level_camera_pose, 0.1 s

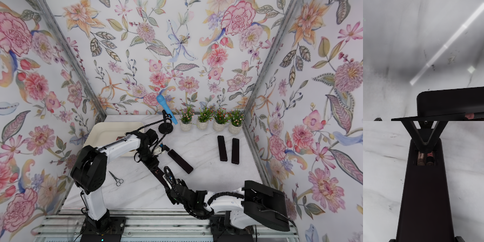R -64 791 278, -58 56 60, 71 -1 70, 47. L -172 798 385, 18 97 -15, 68 -23 -70, 65. Camera 870, 0 73 68, 100 0 0
R484698319442556560571499570047 L457700346518597485568477430065

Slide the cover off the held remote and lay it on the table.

R484698319442556560571499570002 L457700346517597484568477430056
